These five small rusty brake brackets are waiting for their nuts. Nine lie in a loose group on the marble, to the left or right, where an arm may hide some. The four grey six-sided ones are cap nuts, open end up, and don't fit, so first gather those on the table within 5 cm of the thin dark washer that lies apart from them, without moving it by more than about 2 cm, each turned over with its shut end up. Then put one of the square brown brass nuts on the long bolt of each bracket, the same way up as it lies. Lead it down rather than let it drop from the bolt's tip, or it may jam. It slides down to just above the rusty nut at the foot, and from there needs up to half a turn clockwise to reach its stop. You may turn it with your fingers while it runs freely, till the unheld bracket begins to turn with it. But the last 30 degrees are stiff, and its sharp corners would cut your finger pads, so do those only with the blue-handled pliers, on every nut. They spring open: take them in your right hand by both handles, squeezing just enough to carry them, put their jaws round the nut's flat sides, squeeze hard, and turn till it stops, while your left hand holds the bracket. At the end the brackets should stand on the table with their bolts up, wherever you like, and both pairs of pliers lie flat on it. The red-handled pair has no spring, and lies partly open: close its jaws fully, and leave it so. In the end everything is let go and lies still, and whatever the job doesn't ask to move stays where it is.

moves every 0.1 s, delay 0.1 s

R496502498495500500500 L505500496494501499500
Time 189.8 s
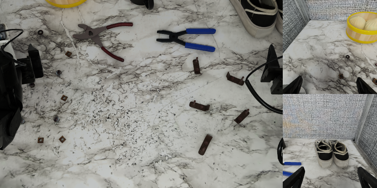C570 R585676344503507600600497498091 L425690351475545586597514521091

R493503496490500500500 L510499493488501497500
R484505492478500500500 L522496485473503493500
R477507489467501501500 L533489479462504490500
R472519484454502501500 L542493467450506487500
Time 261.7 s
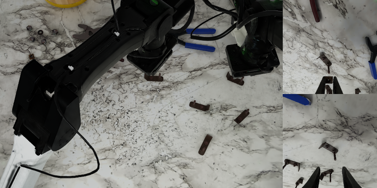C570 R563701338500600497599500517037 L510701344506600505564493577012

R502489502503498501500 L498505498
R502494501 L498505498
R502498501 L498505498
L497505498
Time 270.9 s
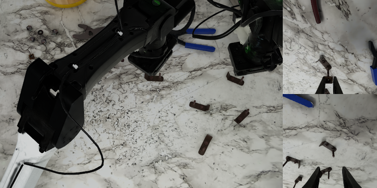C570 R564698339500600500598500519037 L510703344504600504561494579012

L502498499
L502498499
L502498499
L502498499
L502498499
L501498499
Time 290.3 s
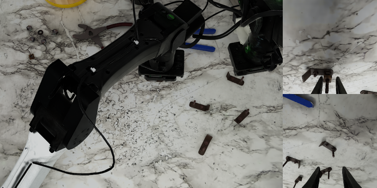C570 R564698339500600500598500519037 L514712340501600498599499488015

L501499502501508499500
L501499502501505499500
L502499502501503499500
L502499502
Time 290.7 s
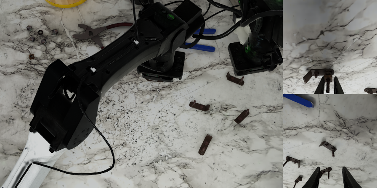C570 R564698339500600500598500519037 L514712340501600498598499482015

L502499502
L502499502
L502499502
L502499502
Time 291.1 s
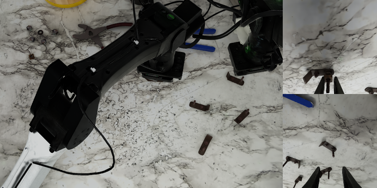C570 R564698339500600500598500519037 L515712340501600498598499481015

L501499501
L501499501
hold
hold
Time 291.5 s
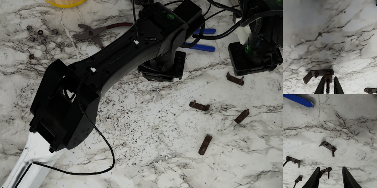C570 R564698339500600500598500519037 L515712340502600499598498481015

hold
L500501500500515500500
L499502500500532500500
L500502500500545500500
L499502500500553500500
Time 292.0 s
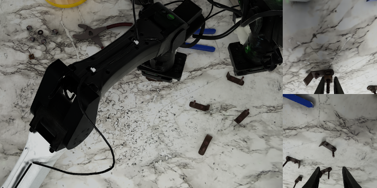C570 R564698339500600500598500519037 L515712340502600499592498461015

L499502500500540501500
L499502500500526501500
L499502500500513501500
L498502500500507501500
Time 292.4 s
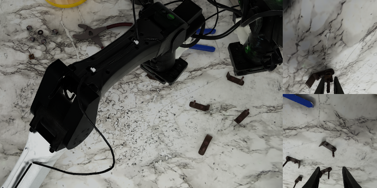C570 R564698339500600500598500519037 L515712340502600499576498435015

L498502500500504501500
L498502500
L499502500
L499502500
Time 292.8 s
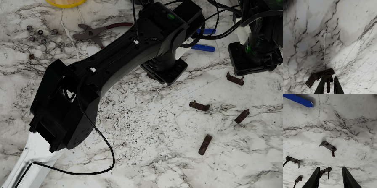C570 R564698339500600500598500519037 L515712340502600499573498432015

L499502500
L499502499
L499502499
L499502499
L499502499
L499502499
L499502499
L499502499
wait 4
R501504500 L499501500499500500506
R503509500500498500500 L500501500499500500506
R504518499 L500495500
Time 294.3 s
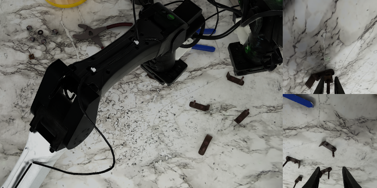C570 R564699339500600500598500519037 L515713340501600498573498432020

R506526499500497500500 L500488500
R504528500 L500473501
R502526502 L500461503
R500520504 L487458506502494499500
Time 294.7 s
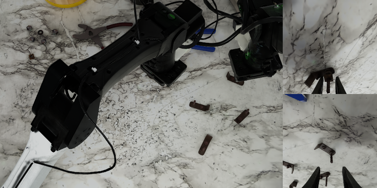C570 R565706338500600499598500520037 L515709340501600498573498432020

R500516503 L471463506501489500500
R500510502 L443474508499479501524
R500508501 L426472513501471499524
R501506500 L419469519505466497513
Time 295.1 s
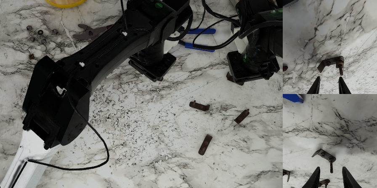C570 R565708339499600501598500520037 L500708341496600491583498444043

R501506499 L421469526509464496500
R501505498 L425474527510464496500
R501505498 L426479526509465497500
R501505498 L424482524508465499500
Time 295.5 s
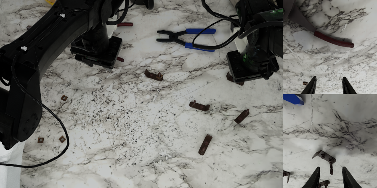C570 R565709339499600501598500521037 L471705347499600492598499480043

R501504498 L422481524508465499500
R501502499 L422481523508465500500
L422481522508466501500
L437488519508472501500
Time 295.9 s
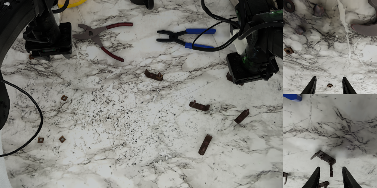C570 R565710339500600500598500521037 L444705353501600493598500519043

L452496517508479501500
L473506516509488501500
L489517512508495501500
L497517510506498501500
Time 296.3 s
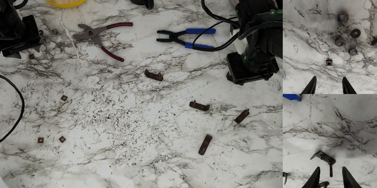C570 R565710339500600500598500522037 L430709356502600497593499536043

L498512511506499501500
L499506512505499501500
L499505508503499501500
L500504505
